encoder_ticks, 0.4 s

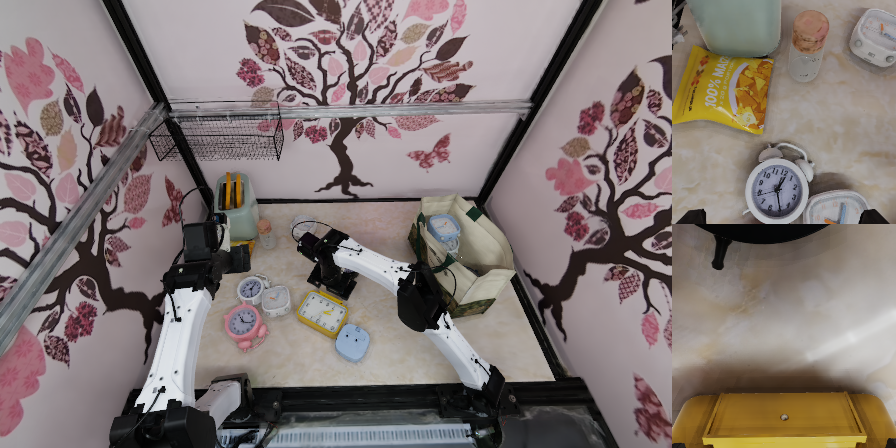R joints 51 142 130 -79 0 80, 298 68 66, -1 0 -100, -48 -87 1, 90. L joints 7 65 63 -45 2 2, 317 333 250, 69 4 -72, 6 -100 0, 70. Camera -116 60 891, 64 -1 -77, -2 -100 -1
2630,3659,3525,1150,2048,2959,90,2131,2784,2760,1540,2075,2068,70

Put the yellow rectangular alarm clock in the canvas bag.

2630,3659,3484,1189,2049,2959,90,2131,2784,2760,1540,2075,2068,70
